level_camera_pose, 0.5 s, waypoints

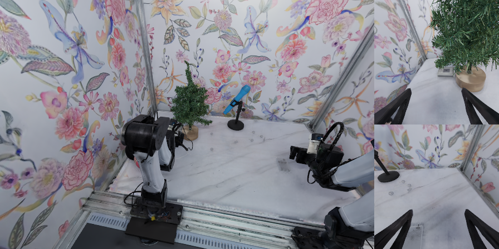R 568 551 536, 27 30 92, 96 -2 -27, 94. L -93 520 645, -6 10 99, 97 24 3, 94. Camera 653, 0 59 80, 100 0 0
R642638384527530592596498473094 L477630411494510599597524503094

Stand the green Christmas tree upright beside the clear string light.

R638632393513527595599502486094 L473623404499511599598521498094
